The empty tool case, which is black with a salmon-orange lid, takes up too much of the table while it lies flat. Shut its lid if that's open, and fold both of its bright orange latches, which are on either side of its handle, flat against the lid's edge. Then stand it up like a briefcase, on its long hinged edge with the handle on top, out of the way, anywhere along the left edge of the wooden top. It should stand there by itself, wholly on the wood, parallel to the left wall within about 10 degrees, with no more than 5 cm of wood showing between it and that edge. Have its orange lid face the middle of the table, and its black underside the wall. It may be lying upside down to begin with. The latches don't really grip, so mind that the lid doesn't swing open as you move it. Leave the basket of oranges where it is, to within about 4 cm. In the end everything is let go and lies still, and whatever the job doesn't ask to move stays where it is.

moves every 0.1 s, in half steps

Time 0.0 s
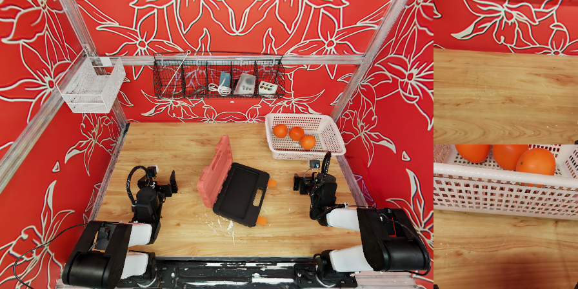C550 R598698371511544589599487494092 L446684366498516599600496502093

R471492502492500509468
R442484503484498515468
R425474507480500520483
R422462506480502523500
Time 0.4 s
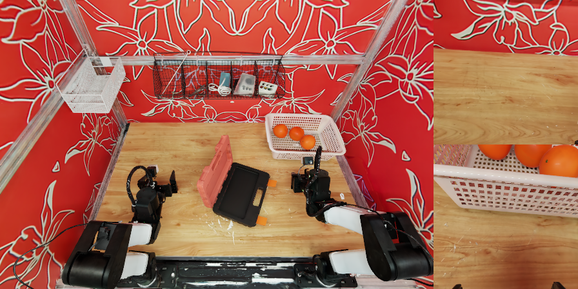C550 R588695372504551586600493500061 L446684366498516599600496502093

R428472497472508523500
R433480488470510523500
R432478483468510521500
R432474479468510521500
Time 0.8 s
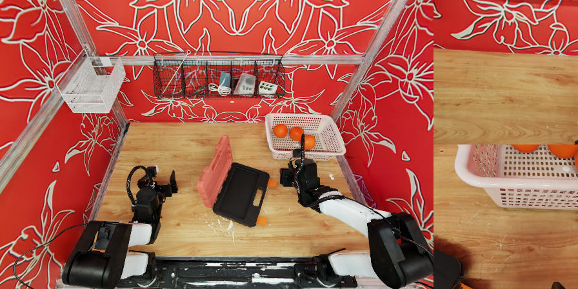C550 R575691373497562579600503500061 L446684366498516599600496502093

R432470479468510521500
R430468477468510521500
R431474475467512520500
R430480470466510518500
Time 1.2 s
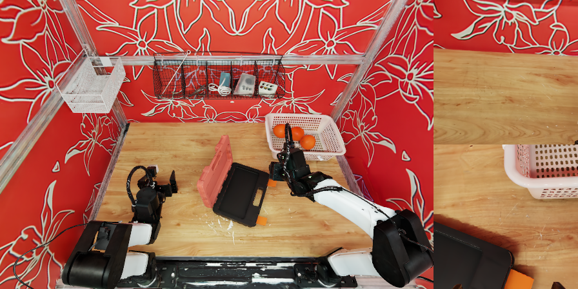C550 R561684371490570570599515499061 L446684366498516599600496502093

R430478467465510516500
R432474469466510518500
R429470469466510518500
R426472465466508518500
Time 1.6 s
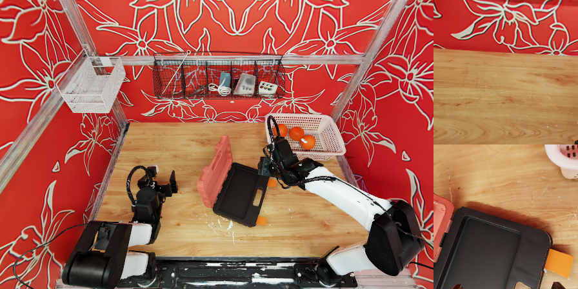C550 R549678368485578560597523494061 L446684366498516599600496502093

R425472464466508518500
R426472461468508517500
R427470460468508517500
R427468460466508515500
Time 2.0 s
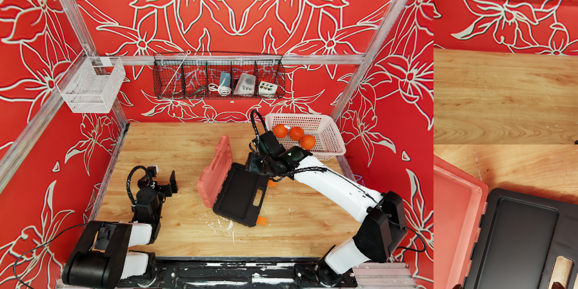C550 R536672365478584550594531489061 L446684366498516599600496502093

R427468460466508515500
R426468458466508515500
R428470454466508515500
R428470454466506515500
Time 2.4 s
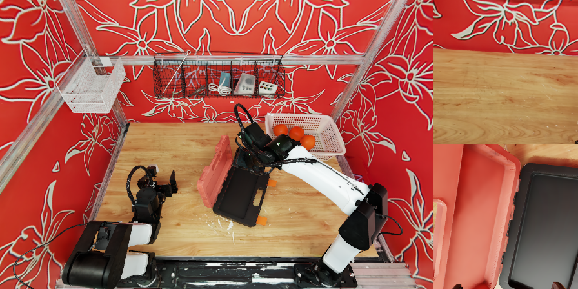C550 R522666361471587539591538483061 L446684366498516599600496502093

R430470453466506515500
R430470453466506515500
R435474454467506512500
R454484459473506508500
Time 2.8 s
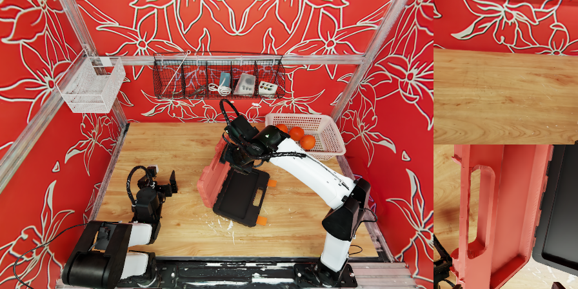C550 R510659357463588529587544476061 L446684366498516599600496502093

R464488462476506505500
R469490466478506504500
R468488471482504506500
R471490474484502505500
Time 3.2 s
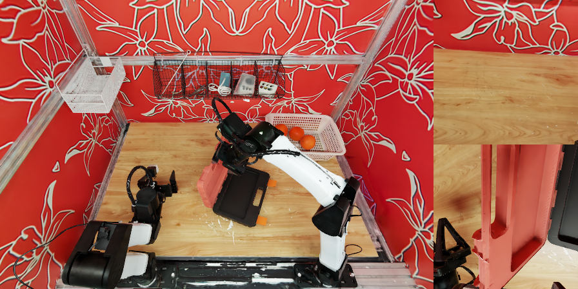C550 R504657354460589523584546471061 L446684366498516599600496502093

R479494476486502501500
R480494480488502501500
R483496480488502501500
R486498481488502501500
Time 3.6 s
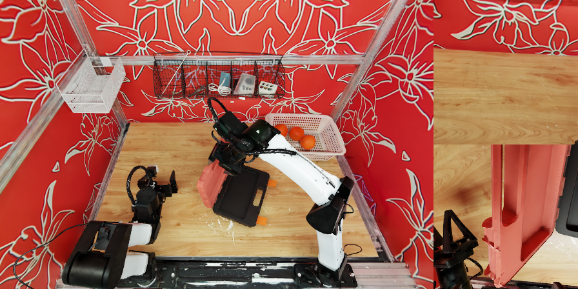C550 R501655352458589519583546468061 L446684366498516599600496502093

R484496482491500502500
R484496482491500502500
R488498484493500500500
R492500489494500499500
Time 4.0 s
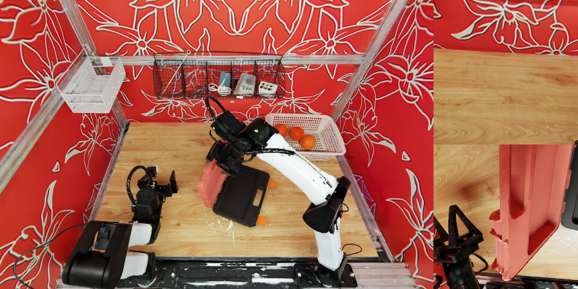C550 R499654351457588517582547467061 L446684366498516599600496502093

R497504490
R497504490
R498504491
R497504492
R498502494
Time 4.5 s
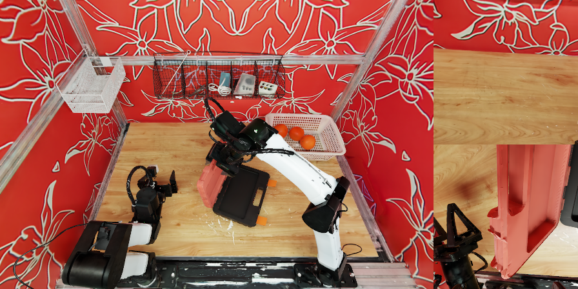C550 R499655350457589516582546466061 L446684366498516599600496502093

R498502497
hold
hold
hold
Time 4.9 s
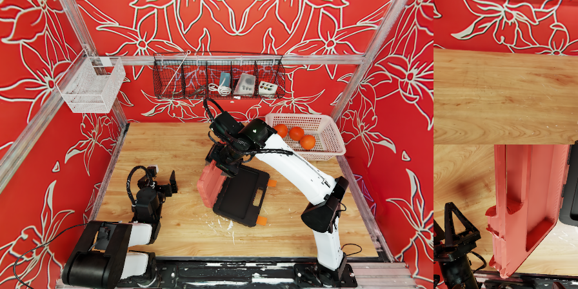C550 R499655350458589516582545466061 L446684366498516599600496502093

hold
R488524511 L500500500500500500460
R476550521 L500500500500500500460
R469566526 L500500500500500500460
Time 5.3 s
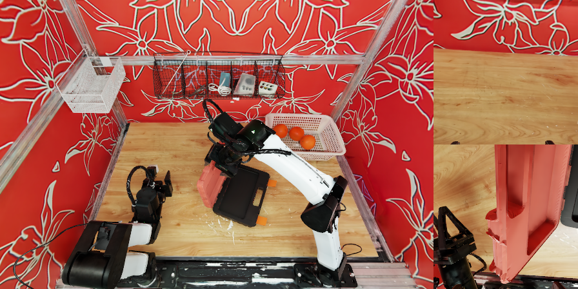C550 R498658351458589515583545465061 L446684366498516599600496502048

R463580530 L500500500500500500475
R457582532 L500500500500500500485
R462560526
R467546520505498506500
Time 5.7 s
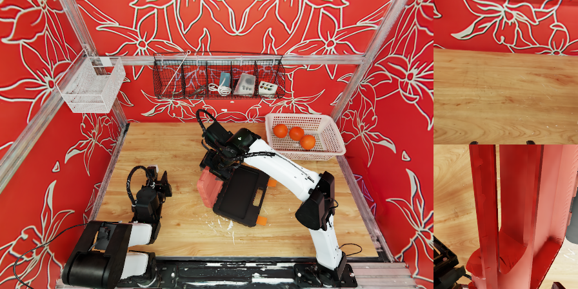C550 R493670354460590514583543465061 L446684366498516599600496502029

R474536515505498506500
R484524512505500506500
R493518508
R507510500
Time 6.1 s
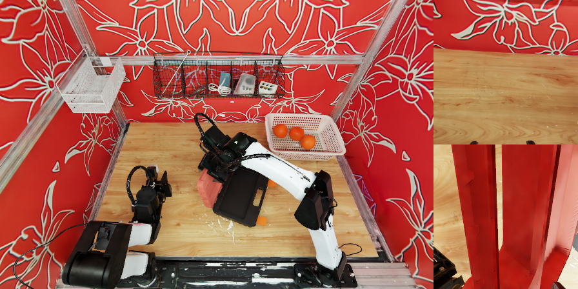C550 R492675355459590514583543465061 L446684366498516599600496502029

R519500496505500506500
R542486486507500512500
R563468480510500517500
R581470471510500517500 L528504511487506502500
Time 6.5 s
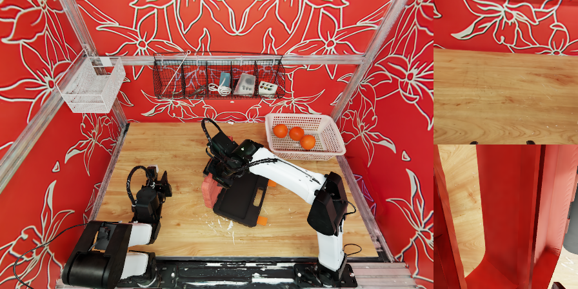C550 R497677351456588515582546465061 L446685366499517599600496502029

R582474476510498520500 L557506522474510505500
R558478487512498519500 L558502524475510504500
R556486488513498520500 L558506521468508507500
R559490488515496524500 L558526514457506510500
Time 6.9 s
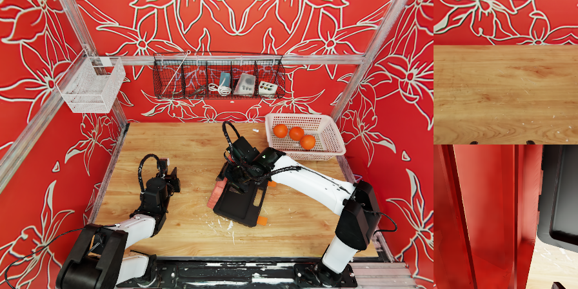C550 R509677347451585517578552465061 L457683370507528596600498493029

R550490490514496519500 L546522511463504508500
R550496490516498521500 L552514506462506509500
R546506491518496524500 L554520502456506511500
R540508493516496521500 L541518502462502509500
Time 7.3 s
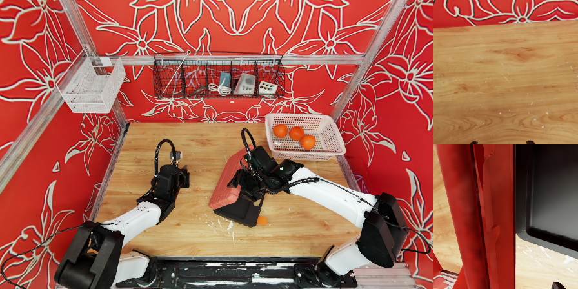C550 R519681342446582518575557466061 L468682373512543590599500486029

R538512497517496522500 L552516499460504510500
R531516502520496527500 L551522492454504512500
R528516497517496522500 L542518493461504512500
R523516500519496526500 L550508490461506512500
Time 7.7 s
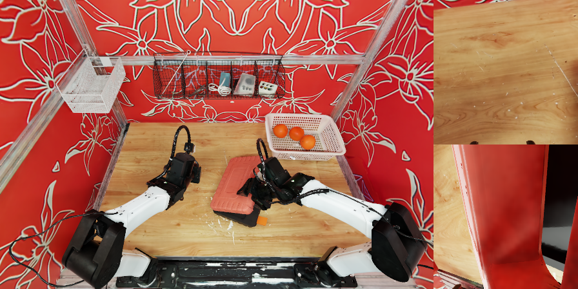C550 R527689339442579519571561465061 L478682374515558580598501481029

R518516504524494529500 L552512483455506514500
R513508508522496526500 L542512486463504510500
R510510507524496525500 L551508482461504512500
R502508513525494526500 L554512475455506514500
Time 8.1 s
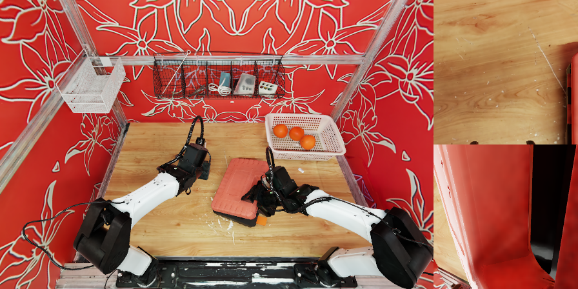C550 R531697337437575521567566466061 L487681374515571569597503476029

R500500513524496525500 L544510482461504512500
R502502513522496523500 L552504473460506510500
R501504514524496525500 L552508466455506514500
R501500514524496522500 L542508473461506512500
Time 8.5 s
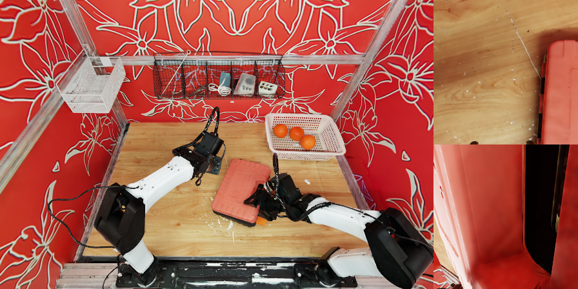C550 R533702336433570523563571468061 L496680373515581557596502472029

R513494508520496517500 L552508466460508513500
R525482504519496516500 L550510457452508516500
R522478503518496514500 L542506466460506513500
R529474496517496510500 L549508458458508514500
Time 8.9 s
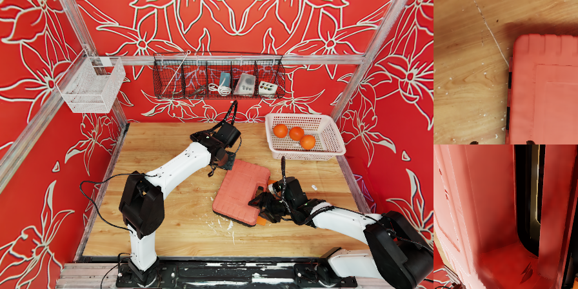C550 R537705336430567525559574469061 L509678372515590541594500465029

R531470492516494508500 L545512446452508516500
R527472492513494508500 L539508458461506514500
R533460490515490504500 L516514458470504513500
R542458483513484498500 L486518458477500512500
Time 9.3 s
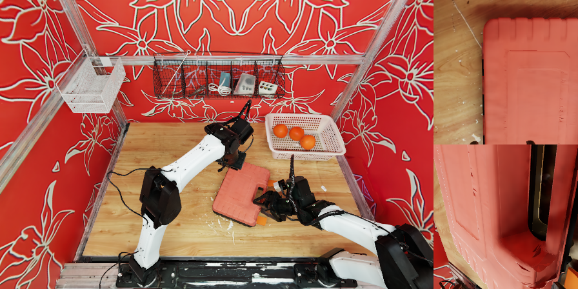C550 R542700336428564528558577474061 L517678368513595527592499461029

R548466494520476490500 L481512472484498509500
R543472510529466486500 L488508484490496507500
R535490514534458482500 L493506490494496505500
R535500514536456481500 L494504492495498504500
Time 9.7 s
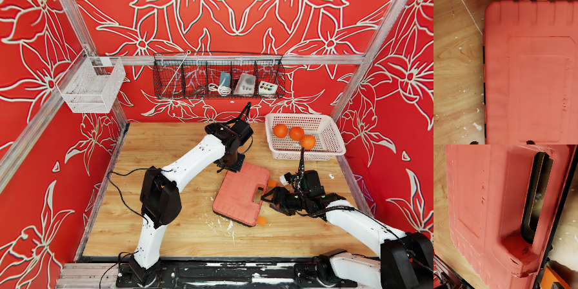C550 R550696339430566527566575489061 L515678366510597524592499462029

R535500516537454480500 L495504496
R534496519540452480500 L498506497
R535494524541452482500 L499504498
R536494521542452483500
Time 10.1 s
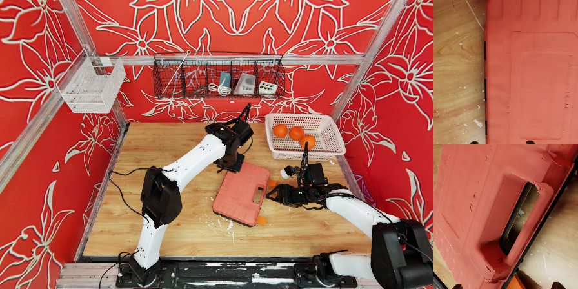C550 R555697343432569525573568510061 L515679366509597522593500462029

R537496520541452482500
R536494521541450482500
R537494522540450483500
R538494521540452483500
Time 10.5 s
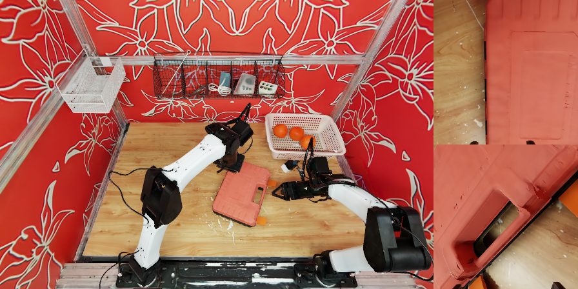C550 R563697350435573523575554539061 L515679366509597522593500462029

R540496520538452484500
R540494517538452484500
R542494519538452484500
R542494519538452484500
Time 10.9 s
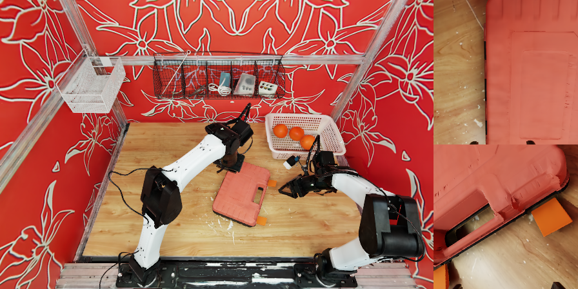C550 R570697355437575523569538562061 L515679366509597522593500462029

R543496518536452485500
R544498519535452484500
R542498516534454485500
R537498510529458486500
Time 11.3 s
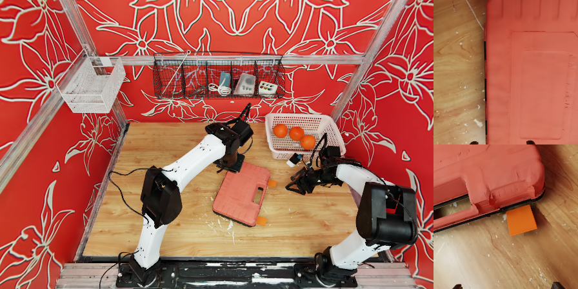C550 R577697360439576523556521580061 L515679366509597522593500462029

R531498504526464488500
R520498497517476492500
R518500497512480493500
R518500497511484494500
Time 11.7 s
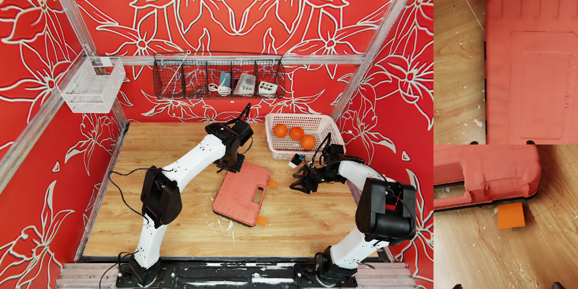C550 R580697362440577523547510588061 L515679366509597522593500462029

R520500500511484494500
R520500500509486496500
R518498501509486496500
R520498500509486496500
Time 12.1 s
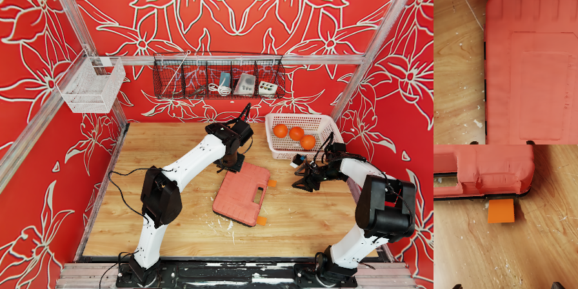C550 R583697364441577524541503591061 L515679366509597522593500462029

R515500496505490496500
R510500493502492499500
R504500489
R504500489
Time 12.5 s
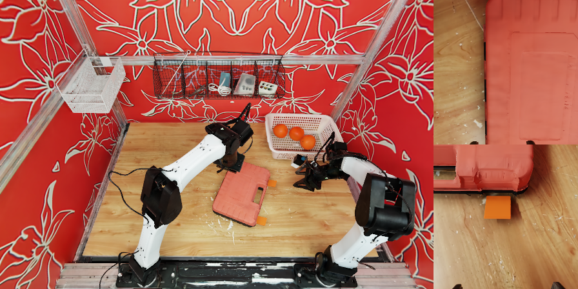C550 R584697365441577523537500593061 L515679366509597522593500462029

R504500489
R503498490
R502498493
R501498494
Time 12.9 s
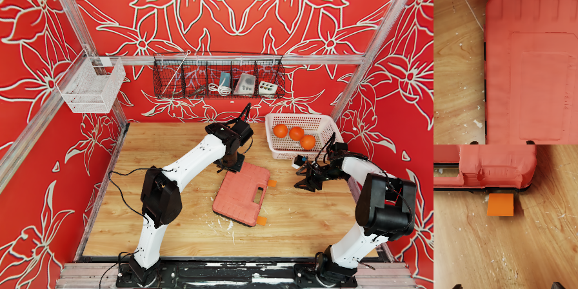C550 R584697364441578522537501593061 L515679366509597522593500462029

hold
hold
hold
hold
hold
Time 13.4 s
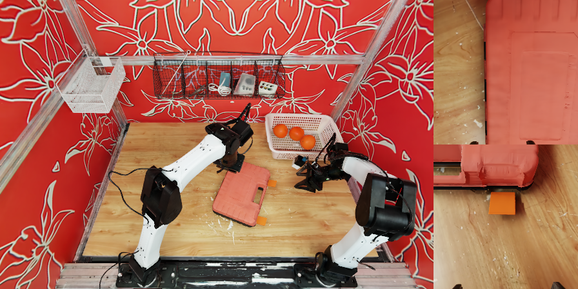C550 R584697363441578522537502593061 L515679366509597522593500462029

R488514504501502502460 L502528496
R476530505501502502460 L505558494
R469540506501500502460 L505568494
R462552506498500501479 L514560499504502495500
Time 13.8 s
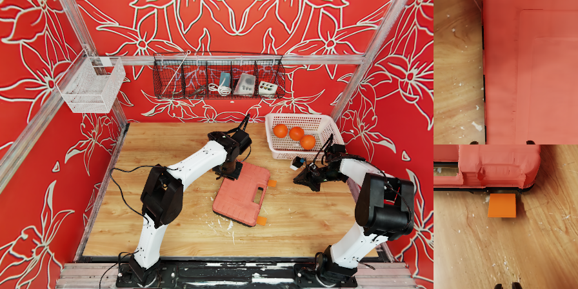C550 R582700364441577522537501593003 L513691363505598518592502462029

R462556509498502501493 L522552506510502490500
R466552508 L524548505510502490500
R463558510 L522546506508500491500
R460564513 L523542510510500490500
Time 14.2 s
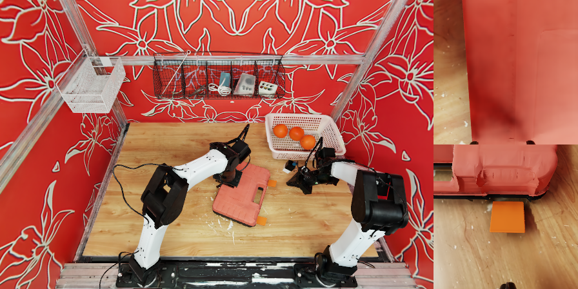C550 R578706364440577521536502593000 L513701362505598518592502461029

R459566516 L520524513508500491500
R462562516 L514512509505498494500
R466534521503504498500 L513508508504498495500
R464512522505504496500 L513508508504498495500
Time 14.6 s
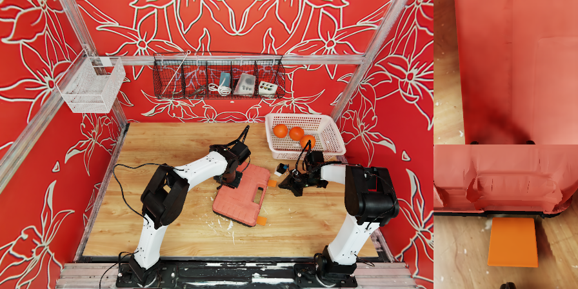C550 R571715366439577520536504593000 L514703363507598520592501461029

R467492520502504496500 L512508506
R470480517502506496500 L512508506
R473472520502506496500 L511508504
R466468521 L511508504
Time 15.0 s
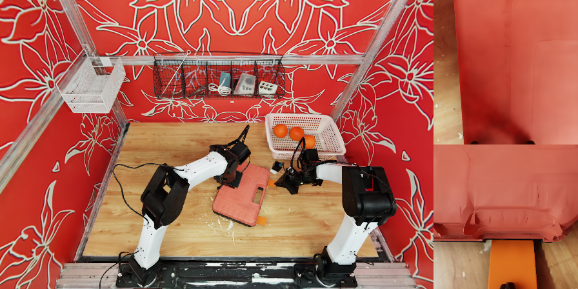C550 R566713368440577520537504593000 L515703363508597521592501461029

R460470520 L510508503
R460476520 L510508503
R475484514503504498500 L508508501
R488486511506504498500 L508508501
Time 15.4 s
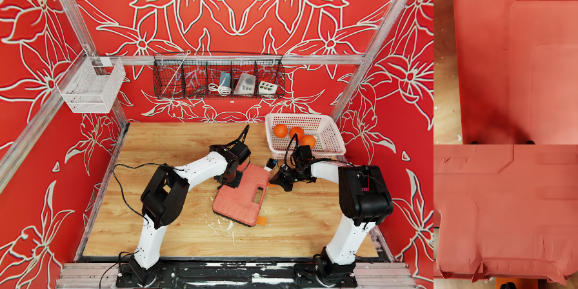C550 R561711369440577519536505593000 L515703364509597522592500461029

R497488510506504498500 L507508500
R499490508506504498500 L506508501
R502490506508504497500 L503508498
R504490502508504497500 L501508494
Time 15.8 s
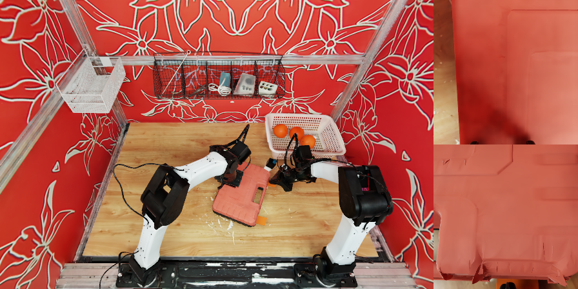C550 R561711369440577519536505593000 L516703365510597523592499462029

R514488489508504497500 L501508494
R522490473508502497500 L500508493
R520494447506502498500 L498508494
R516498428506502498500 L498508494
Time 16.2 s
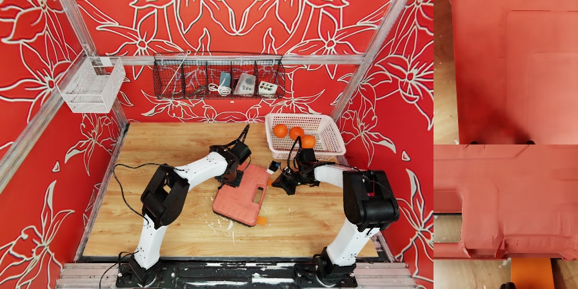C550 R563711363440578520538505592000 L516703365510597523593499462029

R507498432506500498500 L498508494
R496498435509500498500 L498506494
R492500436510500497500 L496506495
R489504433509500498500 L496508495
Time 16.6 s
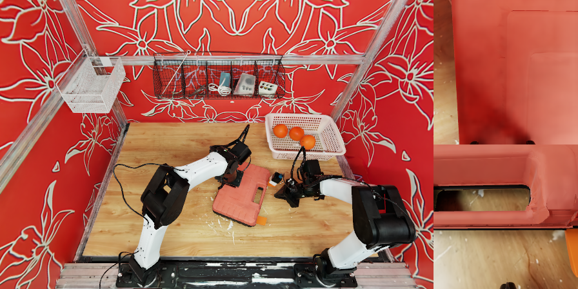C550 R563711350440578520537505593000 L516703365510597523593500462029

R487504430508500497500 L496506495
R487504430508502497500 L496508495
R488508424506502498500 L498508494
R485508424506504498500 L496506495
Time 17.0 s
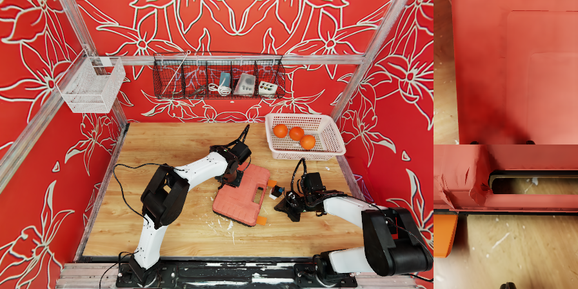C550 R561712337440577520536504593000 L516703365510597523593500462029

R482506426506504498500 L496506495
R479506426505506496500 L496506495
R475520446503506498500 L496508495
R469536466500508497500 L496506495
